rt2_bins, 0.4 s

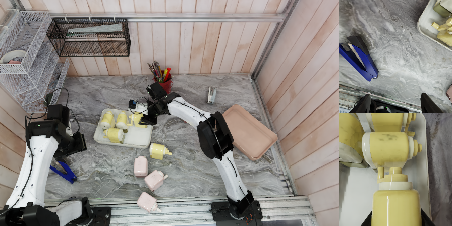R 411 89 77, 10 65 -75, 99 -11 3, 48. L 217 330 168, 17 6 -98, 34 -94 0, 66. Camera -125 -12 932, 55 -3 -83, -4 -100 1

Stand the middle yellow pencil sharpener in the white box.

0 128 128 127 128 129 128 243 128 128 128 128 128 128 74
